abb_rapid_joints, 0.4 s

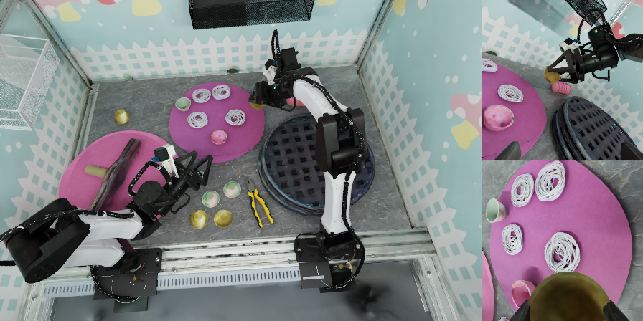R joints 12 119 100 -41 -28 15, 490 -130 129, 35 53 -77, 15 -84 -51, 57. L joints -50 76 10 69 -11 -33, 252 61 178, 78 -62 3, -53 -64 56, 79. Camera -139 -50 899, 46 -1 -89, -6 -100 -2
T_ROB_R: MoveAbsJ [11.7,119.4,100.3,-40.8,-27.8,15.4], vmax, fine, tool0;
T_ROB_R: g_MoveTo 56.8;
T_ROB_L: MoveAbsJ [-50.1,76.3,9.7,69.1,-10.7,-33.4], vmax, fine, tool0;
T_ROB_L: g_MoveTo 79.2;

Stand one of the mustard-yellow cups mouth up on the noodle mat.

T_ROB_R: MoveAbsJ [20.7,142.9,128.4,-41.5,-2.8,0.8], vmax, fine, tool0;
T_ROB_R: g_MoveTo 46.5;
T_ROB_L: MoveAbsJ [-50.0,76.0,9.6,68.9,-10.8,-33.2], vmax, fine, tool0;
T_ROB_L: g_MoveTo 80.3;
